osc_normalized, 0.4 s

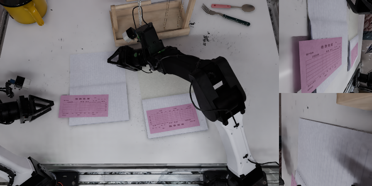R 426 94 33, 12 84 -53, 14 -54 -83, 49. L 244 313 61, 30 -84 -46, 4 -47 88, 50. Camera -4 -1 852, 35 1 -94, 0 -100 -1

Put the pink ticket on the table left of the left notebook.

[0.000, 0.000, 0.000, 0.000, 0.000, 0.000, -0.11, 0.049, -0.037, -0.136, 0.006, -0.005, 0.003, -0.12]
